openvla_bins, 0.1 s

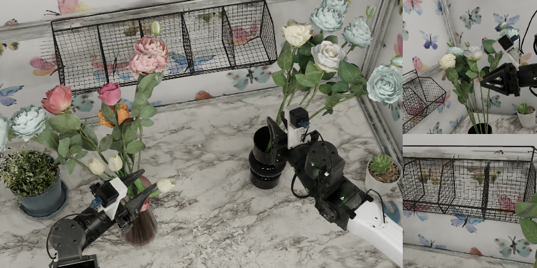R 168 -29 1331, -40 -74 54, 92 -32 24, 31. L -110 92 1147, 76 -61 22, 65 73 -22, 34. Camera 1460, 0 -58 -81

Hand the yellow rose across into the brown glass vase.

130 124 135 127 133 133 88 130 124 121 128 131 130 91
